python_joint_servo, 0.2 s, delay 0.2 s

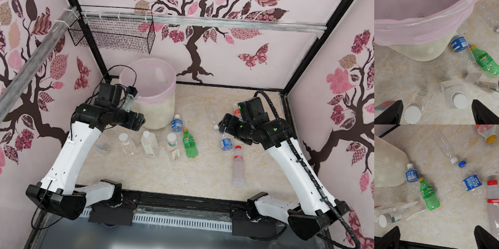R joints 30 69 81 -67 -1 45, 250 -158 287, 49 30 -82, -15 -90 -42, 85. L joints -11 67 78 -66 6 5, 272 231 277, 53 -21 -82, -32 -95 4, 81. Camera -156 -14 935, 54 3 -84, 9 -100 2
right.servo_j([0.516, 1.200, 1.408, -1.171, -0.017, 0.788])
right.gripper.move(0.085)
left.servo_j([-0.199, 1.164, 1.354, -1.159, 0.113, 0.088])
left.gripper.move(0.081)

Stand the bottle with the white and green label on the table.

left.servo_j([-0.244, 1.197, 1.411, -1.176, 0.018, 0.014])
left.gripper.move(0.082)
